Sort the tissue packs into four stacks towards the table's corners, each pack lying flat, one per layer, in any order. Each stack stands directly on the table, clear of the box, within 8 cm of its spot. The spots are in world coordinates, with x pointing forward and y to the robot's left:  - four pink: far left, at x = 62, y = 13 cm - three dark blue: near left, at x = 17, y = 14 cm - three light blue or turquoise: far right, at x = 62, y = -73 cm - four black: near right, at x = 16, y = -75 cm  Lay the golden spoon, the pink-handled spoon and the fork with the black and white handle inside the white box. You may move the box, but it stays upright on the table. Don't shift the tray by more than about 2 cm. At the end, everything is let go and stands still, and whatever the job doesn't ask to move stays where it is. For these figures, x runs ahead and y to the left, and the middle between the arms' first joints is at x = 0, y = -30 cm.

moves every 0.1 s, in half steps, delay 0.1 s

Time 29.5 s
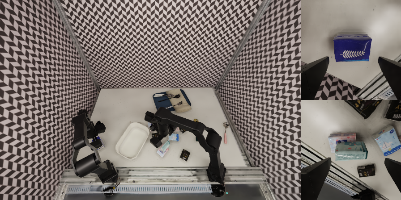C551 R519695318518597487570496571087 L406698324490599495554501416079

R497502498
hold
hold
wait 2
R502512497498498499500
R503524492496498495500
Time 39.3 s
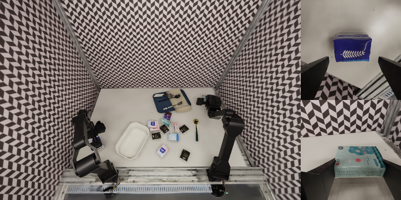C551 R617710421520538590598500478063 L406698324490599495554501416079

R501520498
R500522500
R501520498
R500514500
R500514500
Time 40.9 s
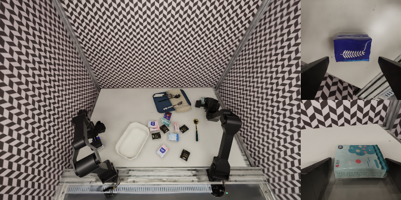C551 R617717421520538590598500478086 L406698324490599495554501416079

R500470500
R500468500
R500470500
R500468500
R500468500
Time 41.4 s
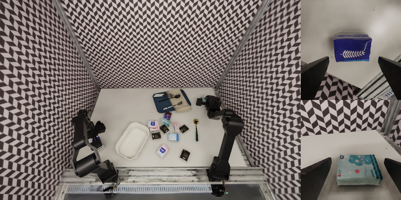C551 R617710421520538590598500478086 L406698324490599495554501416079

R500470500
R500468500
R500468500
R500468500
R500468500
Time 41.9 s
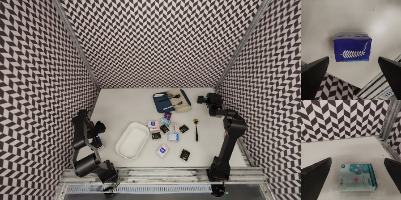C551 R617702421520538590598500478086 L406698324490599495554501416079

R500470500
R500472500
R500482500
R500494500
hold
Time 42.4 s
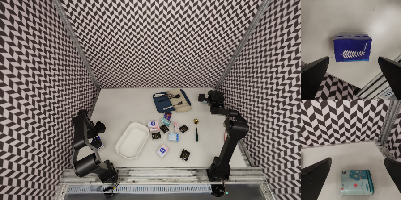C551 R617697421520538590598500478086 L406698324490599495554501416079

hold
R493500500
R470502498495498507500
R439508493491496513500
R406510487486494517500
R380514476481492521500
R360516462475490521500
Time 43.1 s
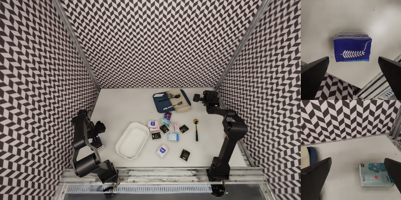C551 R603698419514546588598507481086 L406698324490599495554501416079

R347520443469490522500
R339518423466492520500
R342516401466494517500
R351514382464494513500
R362512366464494509500
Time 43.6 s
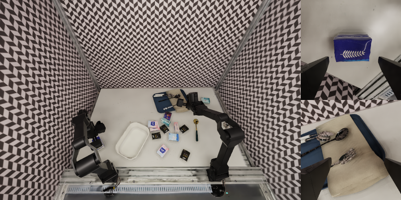C551 R564702400498569572597518485086 L406698324490599495554501416079

R379508353466494503500
R402506345468496497500
R425500344470498494500
R448496348474498489500
R470494356479498488500
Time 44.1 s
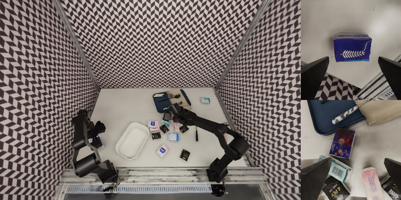C551 R538702363497586550598513483086 L406698324490599495554501416079

R486492370483498486500
R498490388488498486500
R505488406492498487500
R510490426495498489500
R511490449497500490500
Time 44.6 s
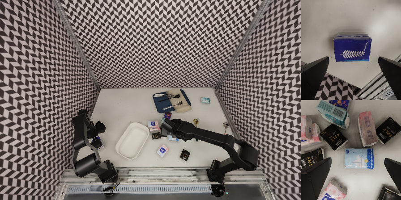C551 R535699334507591540599499485086 L406698324490599495554501416079

R508494471
R503498490
hold
hold
hold
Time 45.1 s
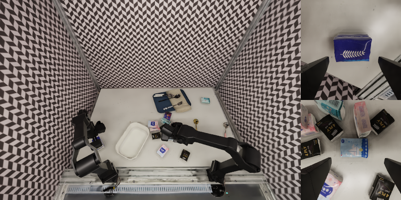C551 R537698328510591539599496485086 L406698324490599495554501416079

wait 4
R500510503
R500520507
R499526509
R499526509502498501500
R500526507
R500528507
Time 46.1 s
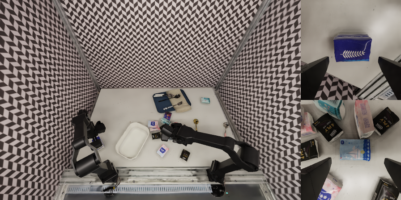C551 R537703330509591540599496485086 L406698324490599495554501416079

R499526509
R499528509
R500526510
R502526511
R502524511
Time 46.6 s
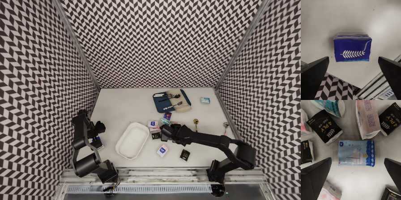C551 R537710332509591541599497485086 L406698324490599495554501416079

R499524512
R499526512
R501526513
R500522510
R501520508
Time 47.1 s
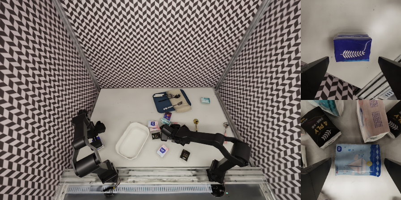C551 R537716335509591540599497485086 L406698324490599495554501416079

R500514507
R501512506
R500506503500500500477
R500502500502500501477
R501502498500500500490
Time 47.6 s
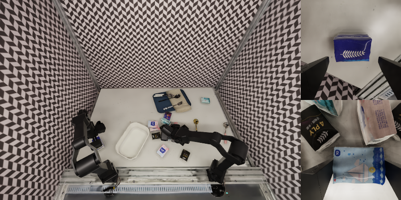C551 R537719337509591541599497485067 L406698324490599495554501416079

hold
hold
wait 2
R500488500
R500476500
R500470500
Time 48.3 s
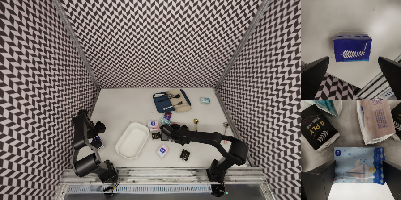C551 R537718336509591540599497485063 L406698324490599495554501416079

R500470500
R500470500
R500470500
R500470500
R500468500
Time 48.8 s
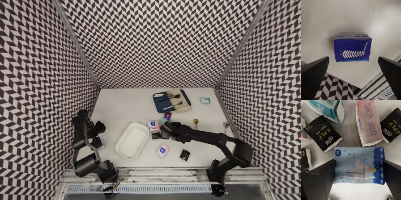C551 R537710336509591540599497485063 L406698324490599495554501416079

R500468500
R500470500
R500470500
R500476500
R500486500
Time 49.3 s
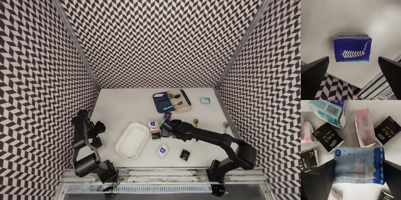C551 R537703336509591540599497485063 L406698324490599495554501416079

R500496500
hold
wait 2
R501498506
R498494523
R499490550498502499500
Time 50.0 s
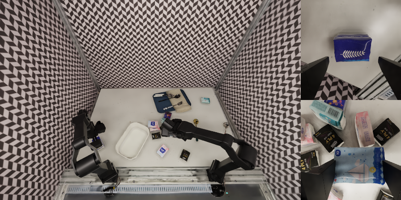C551 R537702337509591540599497485063 L406698324490599495554501416079

R500486576496504499500
R507482601
R521482623497502500500
R540486641497502500500
R562490654497502500500
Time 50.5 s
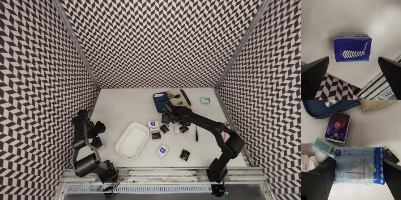C551 R540699361510592537598497483063 L406698324490599495554501416079

R586494659497502500500
R610496659500502500500
R635502652
R657508638503502500500
R668512619504502501500
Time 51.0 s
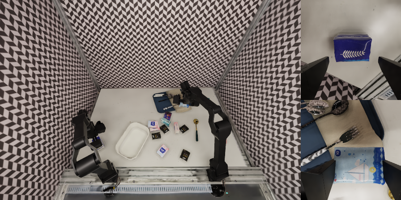C551 R566699400509593536598498480063 L406698324490599495554501416079

R672514597506502499500
R668516575507502497500
R652516551505500496500
R629516535505500496500
R595512521
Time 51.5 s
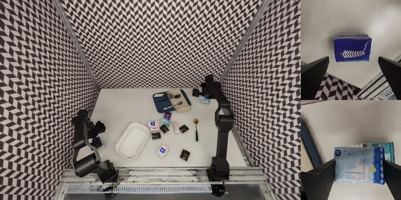C551 R608704420511591540598498479063 L406698324490599495554501416079

R556508510
R519502504
hold
hold
hold
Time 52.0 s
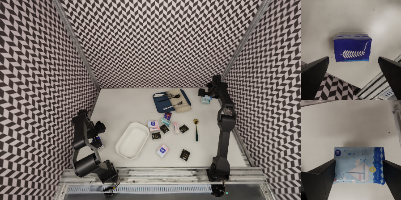C551 R617706421511591541598498479063 L406698324490599495554501416079

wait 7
R502510501
R498522503
R499524502
R502522501
R502514501
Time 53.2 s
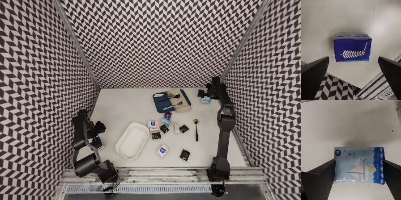C551 R617709422511591540598498479063 L406698324490599495554501416079

R500510500
R500504500501502498524
R500502500501500498524
R500500500500500500512
hold
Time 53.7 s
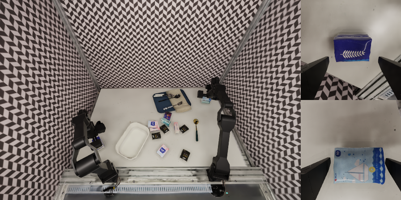C551 R617711422511591541598497479088 L406698324490599495554501416079

hold
hold
hold
R500488497
R501476496
R499468494
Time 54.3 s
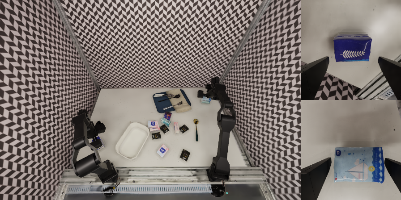C551 R617710421511591540598497479086 L406698324490599495554501416079

R500466497
R500468497503500500500
R499470494
R499472494506500499493
R499468494506500499493
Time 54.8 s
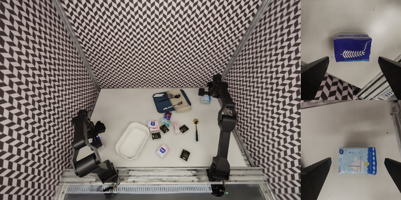C551 R617702420511590542598498479083 L406698324490599495554501416079

R499466494506500499500
R501468496
R500468497506500499500
R499468494506502499500
R499470494506500499500
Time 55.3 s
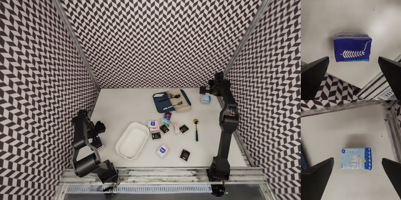C551 R617695420512588545598498479078 L406698324490599495554501416079

R501472496
R498486499
R500494500
hold
hold
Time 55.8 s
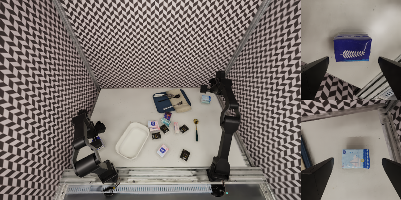C551 R617691419512587547598498479078 L406698324490599495554501416079

hold
R505498493
R516498474496504499500
R530494450491506499500
R545492426487508498500
R551492401484508498500
R551496379480508498500
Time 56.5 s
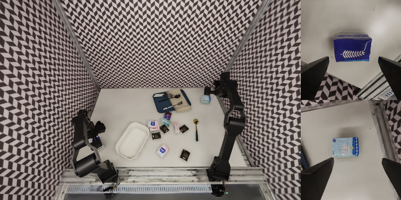C551 R623689408515590541597496475078 L406698324490599495554501416079

R548498363477510498500
R540504350476510500500
R531508343477510501500
R520512340477510501500
R509516345478510504500
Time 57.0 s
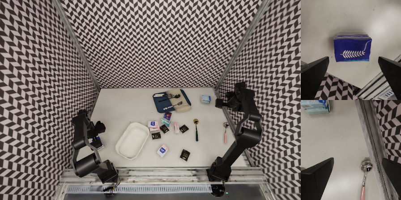C551 R633688371517596522594490468078 L406698324490599495554501416079

R498520357479508505500
R491520374482508504500
R488520396485506504500
R488516423489504502500
R494510454493502503500
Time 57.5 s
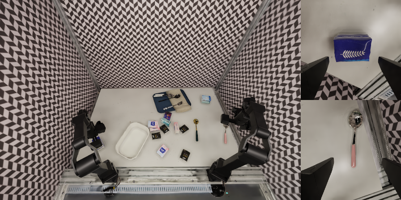C551 R632692340514599505593488464078 L406698324490599495554501416079

R497502480
hold
hold
hold
hold
R500512503498502499460
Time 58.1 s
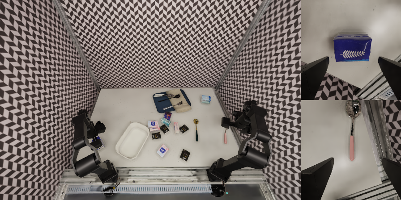C551 R631692335514599503592488464078 L406698324490599495554501416079

R501522506497500500460
R501528508496500502474
R503528507
R503526507494500501511
R501526506
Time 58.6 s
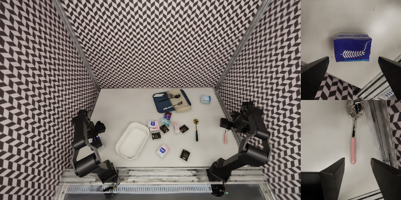C551 R631698337513599501593488464039 L406698324490599495554501416079

R500526507496500502500
R501528508496502502500
R503528507
R503528507494500501500
R501526506
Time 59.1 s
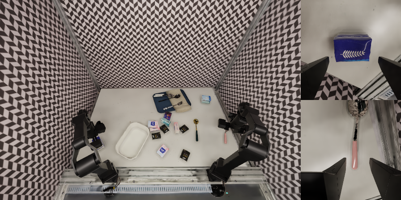C551 R631705338512599497593488464037 L406698324490599495554501416079

R502526504
R503528502
R502528501
R502528501
R503528500
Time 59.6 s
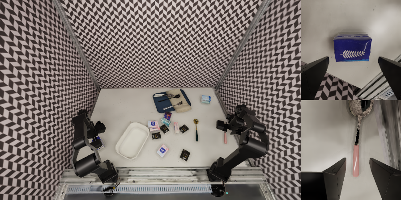C551 R632711339511599496593488464037 L406698324490599495554501416079

R503528500
R503526500
R503518500
R502514501
R501516498
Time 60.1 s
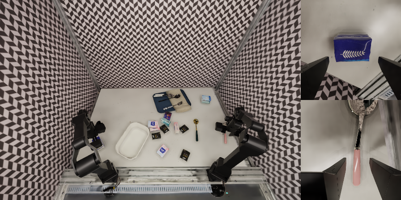C551 R632717339511599496593488464037 L406698324490599495554501416079

R501512498
R501510498
R500508500
R502506501499500502463
R502502501499500502463
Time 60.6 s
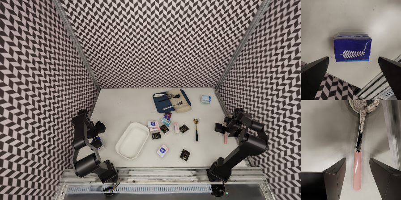C551 R632720338511599496593488464030 L406698324490599495554501416079

R500500500500500500478
R500500500500500500491
R502500501500500500491
R500500500500500500491
R498488499
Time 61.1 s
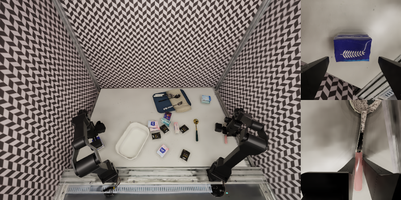C551 R633720338511599495593488464010 L406698324490599495554501416079

R500478500
R500470500
R500468500
R502468501
R502480501
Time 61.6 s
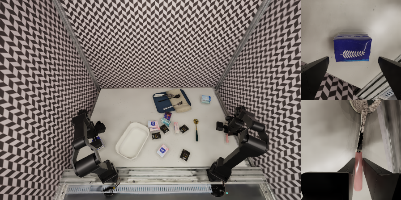C551 R633714338511599495593488464010 L406698324490599495554501416079

R500492500
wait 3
R497500505500498500491
R489496519501490498491
R477492540501476498491
R460488560500462500491
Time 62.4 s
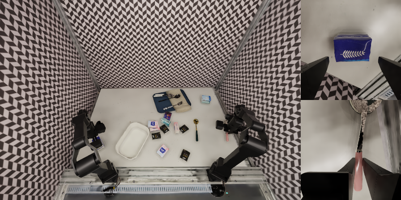C551 R631712341511599496594488469010 L406698324490599495554501416079

R444486573500450500491
R424482583503440500491
R401480592503432500491
R379478595504424498491
R355478591504416498491
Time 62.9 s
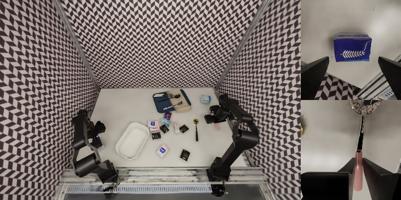C551 R613708360512599504598488517010 L406698324490599495554501416079

R332478582504412498491
R311478567504408498491
R296478546504404498491
R283480523504404498491
R274480497506404499491
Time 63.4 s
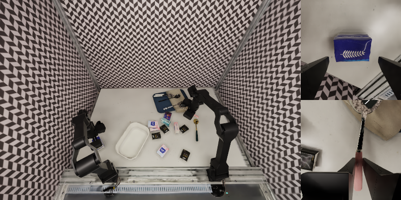C551 R569704377505599514556485581010 L406698324490599495554501416079

R274482470506404499491
R280484444507406497491
R292486424507410497491
R307488405507414500491
R328490393507420500491
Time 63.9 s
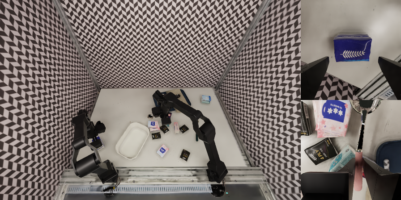C551 R515700365492598518479481596010 L406698324490599495554501416079

R350492386507428500491
R372494387506436499491
R399494397504446501491
R423496411504456501491
R447498436504468501491
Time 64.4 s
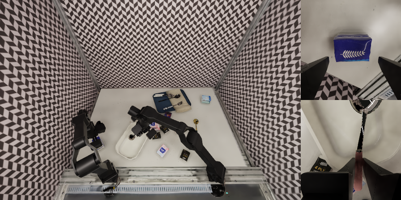C551 R483699340481597514431477568010 L406698324490599495554501416079

R471498462502482501491
R489500485500494500491
hold
hold
hold
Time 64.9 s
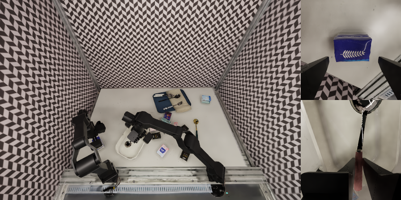C551 R477699333480597513423476559010 L406698324490599495554501416079

hold
R500512500
R500524500
R500530500498500496491
R500528500496500492491
R499528502496500492491
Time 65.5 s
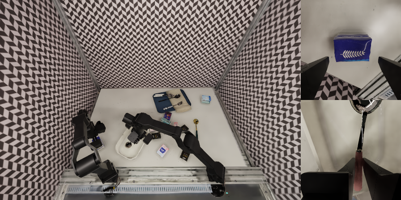C551 R477703333481597512423478560010 L406698324490599495554501416079

R499530502496500492491
R497530500
R500528500498500496491
R500528500498498496491
R500530500497498493491
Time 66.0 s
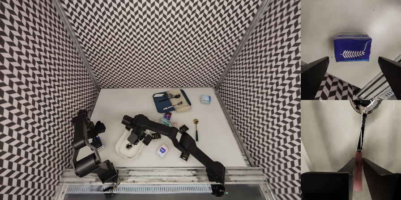C551 R478711333487599510422484560010 L406698324490599495554501416079

R500526500
R500520500
R499512502
R499508502
R498504499499500502521
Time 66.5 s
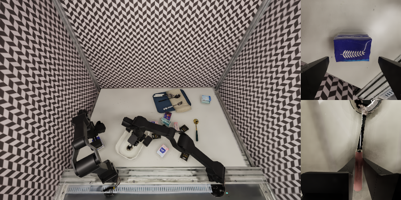C551 R478716333489599508421486560010 L406698324490599495554501416079

R500502500499500502521
R500500500500500500519
hold
hold
hold
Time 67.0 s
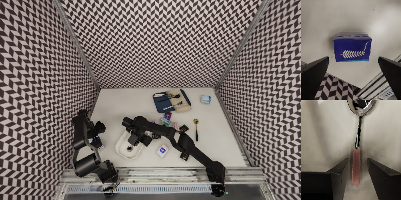C551 R478716333489599508421486560029 L406698324490599495554501416079

hold
R502490501
R500476500
R498470499502500504500
R500470500504500508500
R500472500504500508500
